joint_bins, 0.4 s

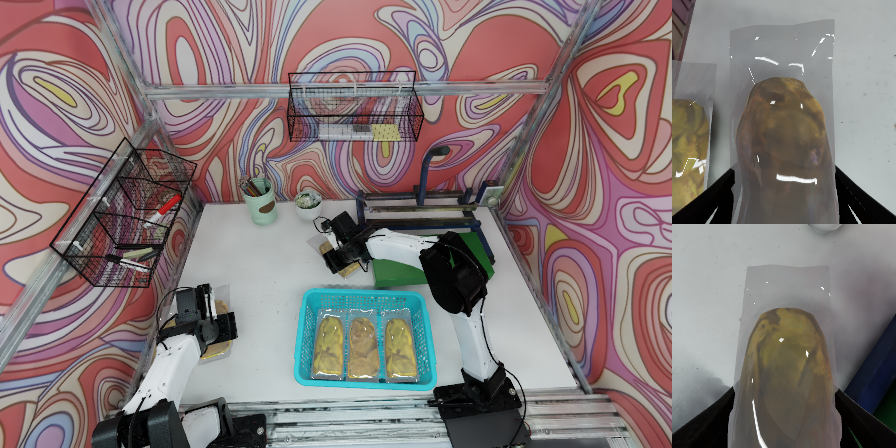R joints 34 121 87 -26 1 3, 430 -21 53, 44 25 -86, 50 -86 0, 72. L joints 7 63 28 -27 1 2, 247 332 55, 46 5 -89, 11 -99 0, 77. Camera -142 52 880, 65 -8 -75, -13 -99 -1

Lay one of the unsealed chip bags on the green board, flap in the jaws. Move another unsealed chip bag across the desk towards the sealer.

115 103 101 130 127 126 87 112 152 149 127 121 114 100
